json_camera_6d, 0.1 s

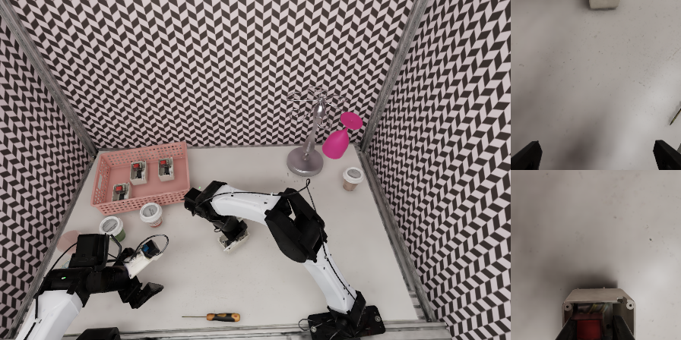R -55 192 917, 28 43 86, 64 58 -50, 28. L -282 285 771, 48 23 85, 61 60 -51, 87. Camera 874, 0 -65 -76
{"right": {"position": [-0.055, 0.192, 0.917], "rotation": [0.713, -0.691, 0.116, 0.642, 0.578, -0.503], "gripper": 0.028}, "left": {"position": [-0.282, 0.285, 0.771], "rotation": [0.630, -0.764, -0.142, 0.614, 0.601, -0.512], "gripper": 0.087}}

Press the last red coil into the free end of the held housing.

{"right": {"position": [-0.051, 0.220, 0.932], "rotation": [0.715, -0.672, 0.193, 0.648, 0.533, -0.544], "gripper": 0.000}, "left": {"position": [-0.282, 0.285, 0.771], "rotation": [0.630, -0.763, -0.142, 0.613, 0.602, -0.512], "gripper": 0.088}}
